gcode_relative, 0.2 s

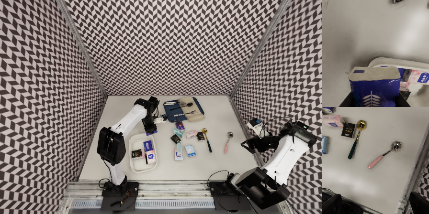R 183 -395 233, 44 20 -88, 38 -92 -2, 89. L 309 138 143, 1 -7 -100, -93 -36 1, 42. Camera -113 69 885, 63 0 -77, 0 -100 -1

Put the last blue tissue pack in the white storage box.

T2 G91 G1 X-53.9 Y20.6 Z-1.1 A-0.2 B0.1 C-2.6 S34.4
